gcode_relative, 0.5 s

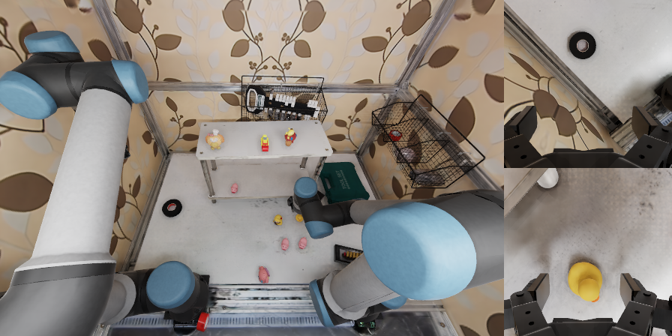R 312 -144 37, 15 -15 -98, -72 -70 -1, 64. L 322 483 439, -1 0 -100, -68 -73 1, 85. Camera -132 81 880, 65 -1 -76, 0 -100 1

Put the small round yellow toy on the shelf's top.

T1 G91 G1 X0.0 Y0.2 Z-4.5 A0.0 B0.0 C0.0 S64.3
